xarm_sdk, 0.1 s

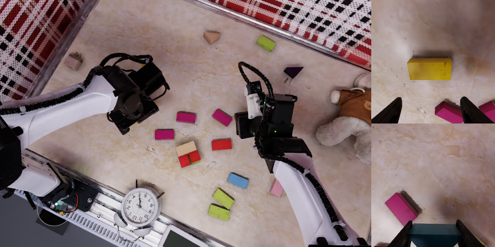R 417 -99 64, 45 34 -83, 59 -81 -1, 57. L 272 194 54, -3 2 -100, 88 -47 -4, 75. Camera 162 -9 766, 21 9 -97, 42 -91 1
right.set_servo_cartesian([416.8, -99.1, 64.4, -179.3, -34.1, 35.7])
right.set_gripper_position(508)
left.set_servo_cartesian([271.6, 194.0, 54.3, -177.7, -0.2, 62.2])
left.set_gripper_position(676)

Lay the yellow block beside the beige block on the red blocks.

right.set_servo_cartesian([416.8, -99.1, 64.5, -179.2, -34.2, 35.7])
right.set_gripper_position(474)
left.set_servo_cartesian([278.1, 210.2, 57.2, -179.9, -0.2, 63.3])
left.set_gripper_position(668)
